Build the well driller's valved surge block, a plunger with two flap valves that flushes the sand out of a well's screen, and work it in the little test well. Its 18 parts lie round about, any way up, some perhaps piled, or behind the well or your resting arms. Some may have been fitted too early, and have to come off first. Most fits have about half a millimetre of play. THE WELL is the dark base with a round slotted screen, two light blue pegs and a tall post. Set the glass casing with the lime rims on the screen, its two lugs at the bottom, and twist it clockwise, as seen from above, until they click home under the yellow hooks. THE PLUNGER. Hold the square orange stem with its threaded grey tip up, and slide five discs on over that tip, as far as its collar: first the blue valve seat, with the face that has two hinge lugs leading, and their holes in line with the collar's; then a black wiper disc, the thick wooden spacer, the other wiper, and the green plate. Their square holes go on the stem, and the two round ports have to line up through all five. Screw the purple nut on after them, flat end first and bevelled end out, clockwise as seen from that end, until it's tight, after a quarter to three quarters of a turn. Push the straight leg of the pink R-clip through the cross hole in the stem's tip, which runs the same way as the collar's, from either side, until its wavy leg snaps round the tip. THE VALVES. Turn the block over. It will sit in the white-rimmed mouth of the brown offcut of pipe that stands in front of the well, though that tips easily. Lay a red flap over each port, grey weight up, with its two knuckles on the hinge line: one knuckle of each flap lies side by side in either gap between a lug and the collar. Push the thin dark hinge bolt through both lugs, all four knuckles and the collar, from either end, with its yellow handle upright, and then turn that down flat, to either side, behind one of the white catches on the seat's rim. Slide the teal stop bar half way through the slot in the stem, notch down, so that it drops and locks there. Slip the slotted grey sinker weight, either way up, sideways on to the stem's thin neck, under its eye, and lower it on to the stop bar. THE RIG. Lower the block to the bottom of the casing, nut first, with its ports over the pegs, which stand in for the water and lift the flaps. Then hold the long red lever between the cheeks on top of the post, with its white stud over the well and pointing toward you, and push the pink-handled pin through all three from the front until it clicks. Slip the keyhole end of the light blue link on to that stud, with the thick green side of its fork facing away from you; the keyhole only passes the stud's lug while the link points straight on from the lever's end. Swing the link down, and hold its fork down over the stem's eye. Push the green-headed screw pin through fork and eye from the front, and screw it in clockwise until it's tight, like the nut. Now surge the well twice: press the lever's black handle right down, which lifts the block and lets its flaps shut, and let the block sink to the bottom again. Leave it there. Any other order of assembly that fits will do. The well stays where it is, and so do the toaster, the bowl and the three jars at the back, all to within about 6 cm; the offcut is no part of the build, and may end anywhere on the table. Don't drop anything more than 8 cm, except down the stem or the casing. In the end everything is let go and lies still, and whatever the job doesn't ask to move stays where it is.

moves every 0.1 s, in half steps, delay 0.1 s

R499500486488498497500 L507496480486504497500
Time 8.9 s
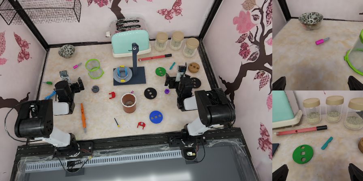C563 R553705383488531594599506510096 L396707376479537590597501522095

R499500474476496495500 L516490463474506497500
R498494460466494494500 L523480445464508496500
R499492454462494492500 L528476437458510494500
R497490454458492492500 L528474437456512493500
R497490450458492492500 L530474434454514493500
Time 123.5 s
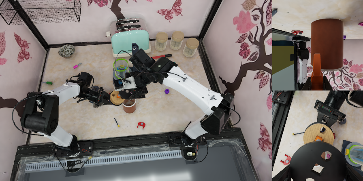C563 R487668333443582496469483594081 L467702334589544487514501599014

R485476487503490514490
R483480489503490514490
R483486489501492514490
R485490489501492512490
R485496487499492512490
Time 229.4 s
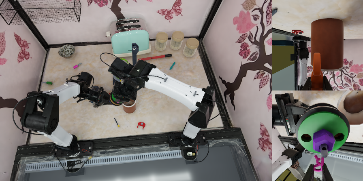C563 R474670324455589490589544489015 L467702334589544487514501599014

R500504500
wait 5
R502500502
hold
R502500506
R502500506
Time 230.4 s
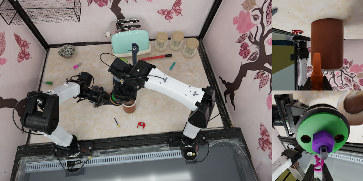C563 R474671324455589490589544489015 L467702334589544487514501599014

R502500508
R502498506
R502498506
R502498506
R502498506
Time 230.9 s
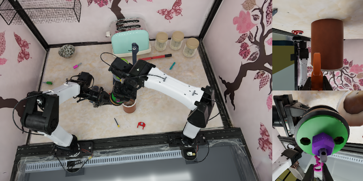C563 R474671324455588489589544489015 L467702334589544487514501599014

R502498506
R502498506
R502498506
R502496504
R502496504
R502496502
R502496502
R502496502
R500496502
R500496502
R500496502
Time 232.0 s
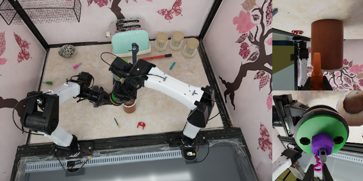C563 R474671324455588489589544489015 L467702334589544487514501599014

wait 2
R500500506
R501500512
R501500516
R501502514
R500504508
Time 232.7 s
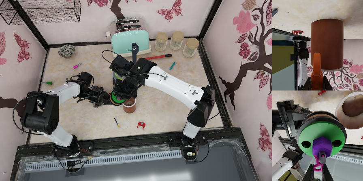C563 R475671327455589491589544488015 L467702334589544487514501599014

R500502508
R500502504
R498502498
R498502494
R498504494
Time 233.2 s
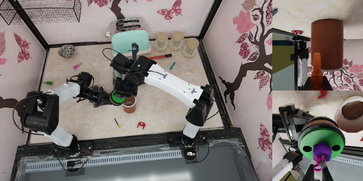C563 R475671329455589491589544488015 L467702334589544487514501599014

R498502494
R498502494
R498502494
R498504494
R498504496
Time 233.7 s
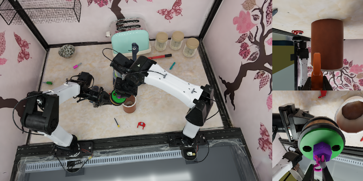C563 R475671329455589491589544489015 L467702334589544487514501599014

R498502496
R498502496
R498502496
R498502496
R498502498
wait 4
R500502498500500500518
R500502498500500500518
R500502498500500500516
hold
hold
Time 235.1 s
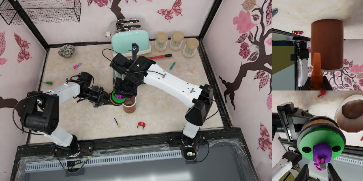C563 R475671329455589490589544488032 L467702334589544487515501599014

hold
R518480497498502498500
R534462496496502496500
R536440502498500498500
R531422510504500504500
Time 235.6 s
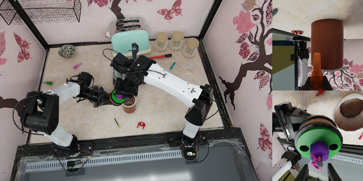C563 R477670329456589489590543488032 L467702334589544487515501599014

R524440505
R518472497
R517490491
R512492493
R508490496
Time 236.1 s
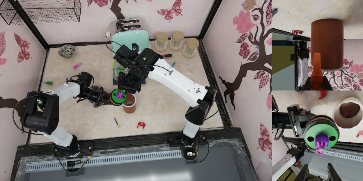C563 R479662330454588491589545488032 L467702334589544486515501599014

R506490496
R506490498
R504490500
R502492500
R500494500
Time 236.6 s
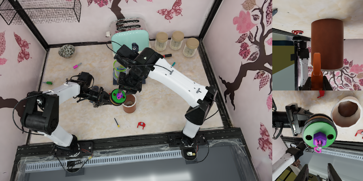C563 R480662330455589490589544488032 L467702334589544486515501599014

hold
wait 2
R506498502506494506500 L504490502516502503490
R512498505511490511500 L508480504532506504490
R518500505517486515500 L510472507548508507490
R516498507519484517500 L510470507556508509490
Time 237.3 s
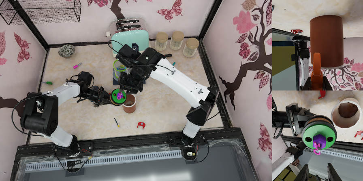C563 R482661330453588491588546491032 L468699334589544488516495599014

R512498509521482519500 L506476508559508511490
R507500512523482521500 L505482510559508513490
R507504512523480519500 L503484514559508513490
R505502510523480521500 L505482516561506514490
R513510511529474526500 L505480516563506514490
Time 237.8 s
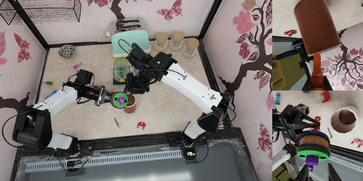C563 R487662330446584495584554505032 L471693333588548496523466591014

R523522511534470530500 L505478518563506514490
R534536508538466530500 L505476522565506512490
R532540508540462532500 L505476524565504512490
R528546508542460534500 L505474524567504512490
R528548508542458534500 L506472526567504512490
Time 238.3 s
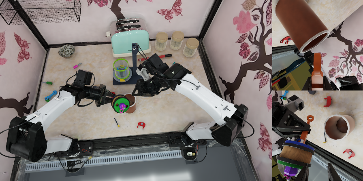C563 R498670330434575499572563529032 L473687333586550506531438572014

R528550506542458534500 L506468528570504510490
R528546504542456534500 L506468532570502510490
R530546500542456536500 L506466532572502510490
R530548498542454536500 L506464532572502510490
R532550496544456537500 L506460534574500508490
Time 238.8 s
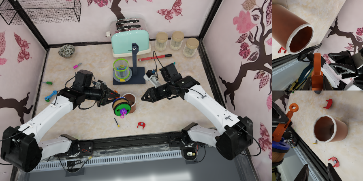C563 R508684330423564499553565554032 L476681333586549515538420546014

R532548496544456537500 L506458536574500508490
R536550498546458531500 L506456536572500506490
R538554500545458527500 L506454538572498506490
R526548497535466520500 L504460538560496505490
R511530489523474515500 L504458536562496504490
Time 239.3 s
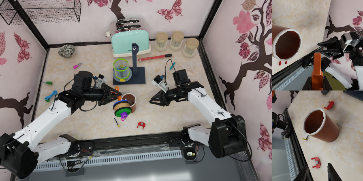C563 R518694333416554497535558574032 L478677334586546522542412520014

R497510482513482511500 L506452536566496504490
R493502484506488508500 L508446537574498502490
R495504484500492508500 L508438537576498502490
R495504484496494506500 L508436539578498500490
R495506484494496506500 L508434539578498500490
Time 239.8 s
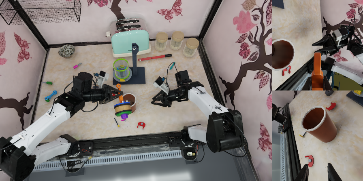C563 R519696333415552496526550582032 L480673334587541528545411493014

R497506486492498504500 L508434539580498501490
R497506490494498502500 L508434539580496499490
R498504494 L508434539582496499490
R498502496 L508434537582496497490
L508432537584496497490
